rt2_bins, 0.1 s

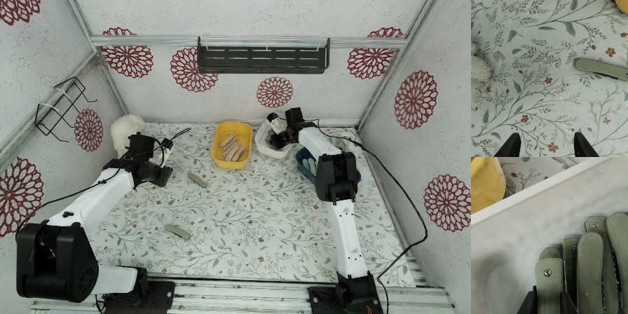R 612 -137 39, 49 39 -78, 61 -79 -2, 22. L 357 287 137, 56 -2 -83, -34 -92 -21, 45. Camera -102 6 792, 63 3 -77, 3 -100 -1

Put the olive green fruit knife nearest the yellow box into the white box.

0 128 128 128 129 128 128 255 128 128 128 128 128 128 132
